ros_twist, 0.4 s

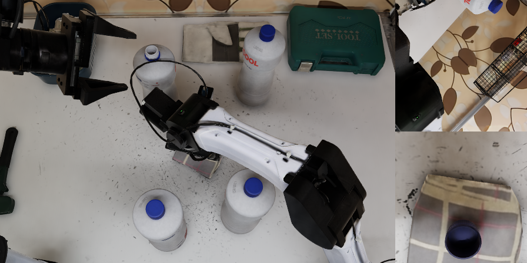R 315 5 71, 29 -8 -95, -25 -97 1, 68. L 322 117 386, 21 -84 -49, 69 -23 69, 75. Camera -1 -2 854, 40 1 -92, 0 -100 -1

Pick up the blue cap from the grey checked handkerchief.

right_twist: {linear: {x: 0.002, y: -0.002, z: -0.004}, angular: {x: -0.01, y: 0.01, z: 0.00}}
right_gripper: {position: 0.069}
left_twist: {linear: {x: 0.000, y: 0.000, z: 0.000}, angular: {x: 0.00, y: 0.00, z: 0.00}}
left_gripper: {position: 0.075}
